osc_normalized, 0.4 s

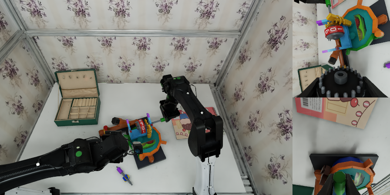R 368 -177 139, -4 9 -100, -94 -34 0, 18. L 203 34 219, 69 -24 -69, -72 -6 -69, 69. Camera -113 -62 867, 65 -1 -76, 0 -100 2

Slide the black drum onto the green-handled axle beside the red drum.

[0.000, 0.000, 0.000, 0.000, 0.000, 0.000, 1.00, 0.092, -0.334, 0.032, 0.058, -0.181, 0.117, 0.38]
